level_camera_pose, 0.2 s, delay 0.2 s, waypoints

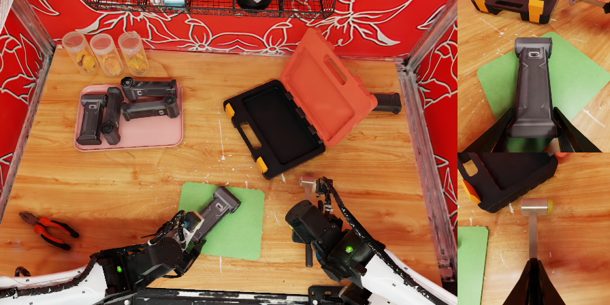R 207 798 192, 3 83 56, 99 4 -11, 12. L -75 830 152, 51 67 54, 73 0 -68, 62. Camera 852, 1 91 41, 100 -2 0
R552699298503583556599504489012 L481707288551567554573500432062

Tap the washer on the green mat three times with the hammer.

R556699300513578561599497483000 L481707288551567554573500432023
